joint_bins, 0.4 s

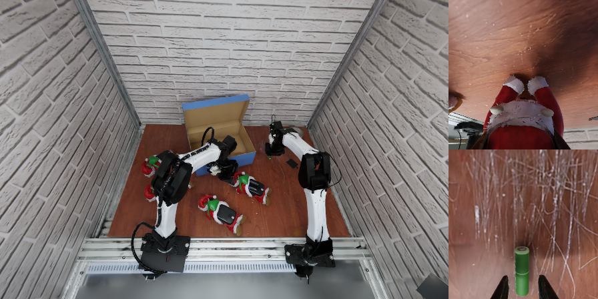R joints 14 138 117 -54 3 9, 515 -185 33, 25 1 -97, 7 -100 1, 29. L joints -32 111 85 -55 26 -107, 296 31 93, -12 -45 -88, 96 -28 1, 48. Camera -135 83 886, 61 1 -79, 7 -100 4

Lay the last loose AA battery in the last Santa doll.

128 130 124 134 128 128 81 128 128 128 128 128 128 118
